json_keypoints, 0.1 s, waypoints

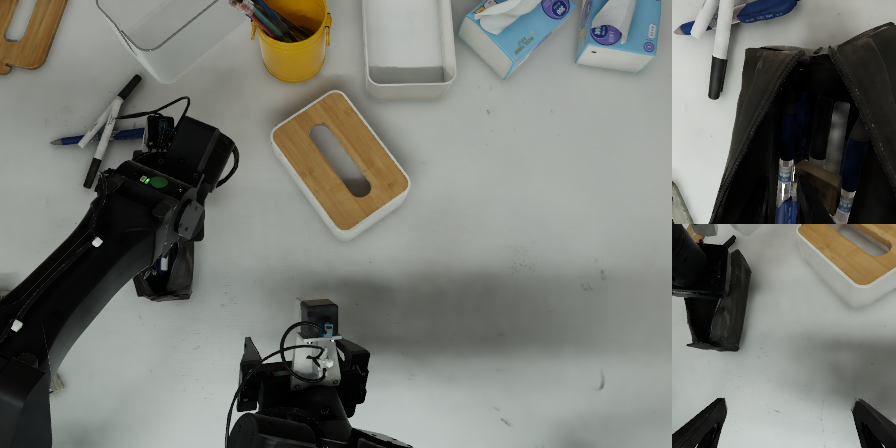R 189 42 125, 68 28 -68, 11 -95 -28, 88. L 360 231 49, 23 38 -89, 8 -92 -37, 18. Camera 153 6 868, 23 -2 -97, 0 -100 2
{"right": {"points": [107.4, 8.5, 206.8, 183.2, 93.2, 140.5, 194.8, -9.7, 110.1]}, "left": {"points": [331.9, 184.9, 156.2, 361.7, 213.1, 41.9, 358.5, 247.9, 55.9]}}

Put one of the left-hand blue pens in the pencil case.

{"right": {"points": [107.4, 10.4, 208.1, 183.0, 94.5, 140.5, 194.1, -9.5, 110.9]}, "left": {"points": [322.6, 174.6, 206.3, 351.8, 202.9, 91.8, 348.4, 238.1, 106.0]}}
